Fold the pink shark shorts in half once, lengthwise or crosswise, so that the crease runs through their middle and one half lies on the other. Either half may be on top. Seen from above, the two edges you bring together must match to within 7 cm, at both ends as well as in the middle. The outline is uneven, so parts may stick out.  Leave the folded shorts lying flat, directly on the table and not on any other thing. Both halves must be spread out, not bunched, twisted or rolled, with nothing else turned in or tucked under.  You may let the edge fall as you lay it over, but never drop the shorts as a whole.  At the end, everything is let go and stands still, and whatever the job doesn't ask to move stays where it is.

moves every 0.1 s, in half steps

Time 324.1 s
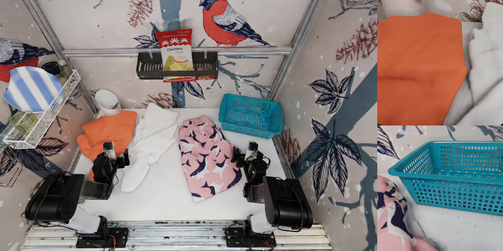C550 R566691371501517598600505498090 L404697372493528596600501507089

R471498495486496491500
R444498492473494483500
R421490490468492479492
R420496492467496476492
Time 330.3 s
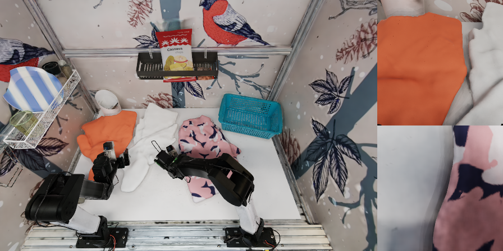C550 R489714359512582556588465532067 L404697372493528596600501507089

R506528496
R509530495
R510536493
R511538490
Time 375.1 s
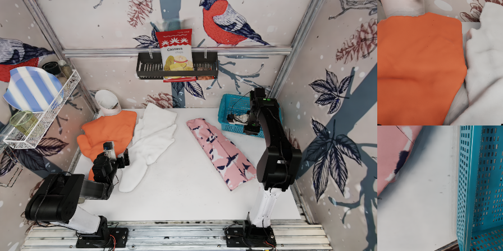C550 R572677390508595531526468591053 L404697372493528596600501507089

hold
hold
hold
hold
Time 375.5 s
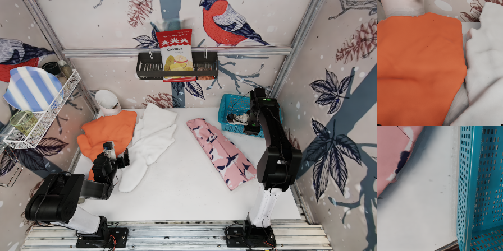C550 R572677389507595531525468591053 L404697372493528596600501507089

hold
hold
hold
hold
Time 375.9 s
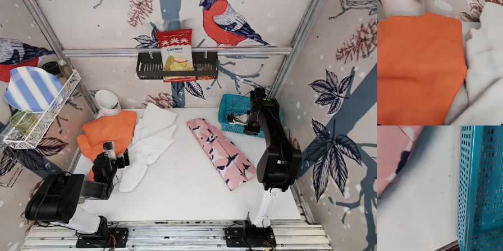C550 R572677389507595531525468591053 L404697372493528596600501507089

hold
hold
hold
hold
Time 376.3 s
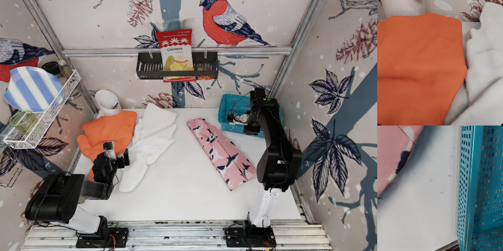C550 R572677389507595531525468591053 L404697372493528596600501507089

done
